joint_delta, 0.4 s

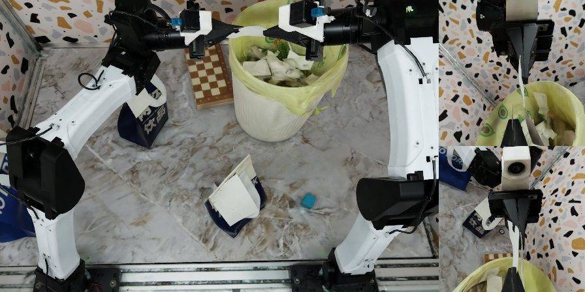R joints 3 108 130 -71 -63 -81, 397 -136 413, 25 91 -34, 85 -3 53, 0. L joints -27 122 110 22 65 24, 427 -77 391, -3 -100 8, -83 -2 -55, 1. Camera -21 -40 843, 42 0 -91, -2 -100 -1

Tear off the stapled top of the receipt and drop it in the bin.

R500485491488486494499 L501502494496511505499
